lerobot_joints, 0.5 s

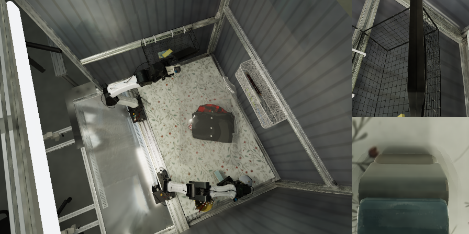R joints -24 125 99 -69 -8 57, 373 -439 36, -3 18 -98, -99 -17 0, 60. L joints -2 59 68 -27 -28 46, 335 376 366, 85 45 -29, 5 -61 -79, 58. Camera 103 -252 1375, 11 27 -96, 93 -37 0
{"right_j1.pos": -23.9, "right_j2.pos": 125.4, "right_j3.pos": 98.5, "right_j4.pos": -68.6, "right_j5.pos": -8.2, "right_j6.pos": 56.5, "right_grip.pos": 64, "left_j1.pos": -2.2, "left_j2.pos": 59.1, "left_j3.pos": 67.8, "left_j4.pos": -27.3, "left_j5.pos": -28.5, "left_j6.pos": 46.1, "left_grip.pos": 61}

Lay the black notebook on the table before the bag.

{"right_j1.pos": -24.5, "right_j2.pos": 123.2, "right_j3.pos": 108.9, "right_j4.pos": -81.9, "right_j5.pos": -8.1, "right_j6.pos": 56.1, "right_grip.pos": 64, "left_j1.pos": 1.3, "left_j2.pos": 72.5, "left_j3.pos": 75.1, "left_j4.pos": -23.9, "left_j5.pos": -27.8, "left_j6.pos": 43.6, "left_grip.pos": 61}
